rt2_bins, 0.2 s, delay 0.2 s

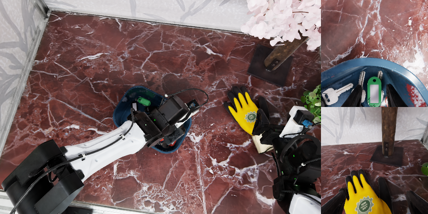R 385 -309 115, 94 8 -32, 5 -99 -9, 88. L 335 -18 28, 30 -35 -88, -75 -66 0, 35. Camera 158 15 766, 30 4 -95, 14 -99 1

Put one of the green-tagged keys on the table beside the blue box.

0 128 128 128 128 128 128 0 128 128 125 128 128 128 157
